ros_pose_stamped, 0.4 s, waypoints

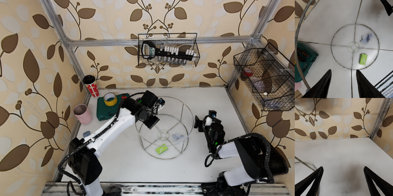R 359 -314 116, 96 -13 -23, -14 -99 -4, 93. L 323 13 209, 35 -26 -90, -79 -60 -13, 53. Camera -107 42 879, 66 -3 -75, -9 -100 -4
right_pose: {position: {x: 0.3592, y: -0.3138, z: 0.1160}, orientation: {x: 0.782, y: -0.066, z: 0.618, w: 0.030}}
right_gripper: {position: 0.0930}
left_pose: {position: {x: 0.3226, y: 0.0126, z: 0.2091}, orientation: {x: 0.868, y: -0.444, z: 0.219, w: 0.040}}
left_gripper: {position: 0.0535}

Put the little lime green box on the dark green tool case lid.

right_pose: {position: {x: 0.3592, y: -0.3138, z: 0.1162}, orientation: {x: 0.782, y: -0.066, z: 0.619, w: 0.030}}
left_pose: {position: {x: 0.2764, y: -0.0259, z: 0.1160}, orientation: {x: 0.848, y: -0.515, z: 0.085, w: 0.095}}
left_gripper: {position: 0.0543}
